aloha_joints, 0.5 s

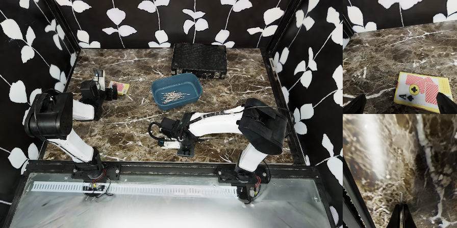R joints 68 94 50 -48 1 -18, 95 -73 13, 0 -2 -100, 100 -9 0, 2. L joints 4 92 25 45 1 9, 403 324 80, 92 4 -40, -1 -99 -12, 95. Camera -193 -35 842, 50 3 -87, 3 -100 -2
[0.068, 1.606, 0.438, 0.777, 0.018, 0.156, 1.00, 1.185, 1.633, 0.865, -0.838, 0.021, -0.309, 0.02]

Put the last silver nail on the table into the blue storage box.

[0.068, 1.606, 0.438, 0.777, 0.018, 0.156, 1.00, 0.962, 1.676, 1.205, -1.136, 0.019, -0.625, 0.00]
